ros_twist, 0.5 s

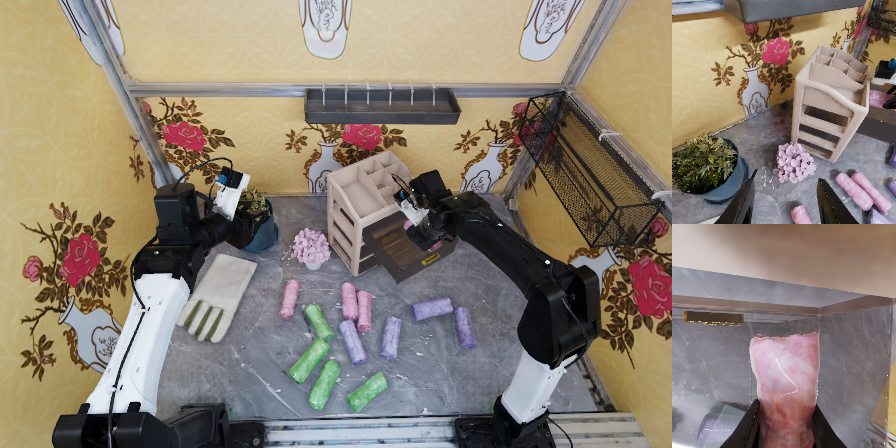R 420 -177 191, 49 -5 -87, 51 -79 33, 30. L 367 216 345, 77 -54 -35, -57 -82 0, 45. Camera -140 63 885, 65 -2 -76, -2 -100 1

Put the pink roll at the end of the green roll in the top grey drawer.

right_twist: {linear: {x: -0.002, y: 0.000, z: 0.007}, angular: {x: -0.01, y: -0.01, z: 0.00}}
right_gripper: {position: 0.045}
left_twist: {linear: {x: 0.000, y: 0.000, z: 0.000}, angular: {x: 0.00, y: 0.00, z: 0.00}}
left_gripper: {position: 0.045}
